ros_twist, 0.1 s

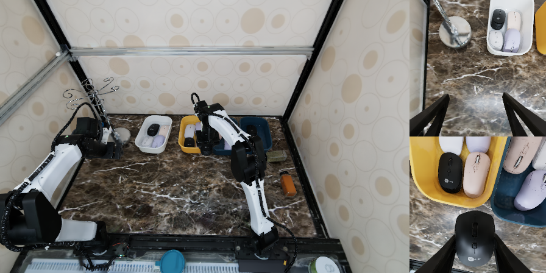R 413 -86 124, 12 9 -99, 18 -98 -7, 58. L 327 327 175, 49 1 -87, 1 -100 0, 92. Camera -167 -97 858, 66 2 -75, 2 -100 0

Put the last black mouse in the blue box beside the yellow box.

right_twist: {linear: {x: 0.170, y: -0.157, z: -0.018}, angular: {x: 0.07, y: 0.03, z: -0.49}}
right_gripper: {position: 0.045}
left_twist: {linear: {x: 0.000, y: 0.000, z: 0.000}, angular: {x: 0.00, y: 0.00, z: 0.00}}
left_gripper: {position: 0.093}
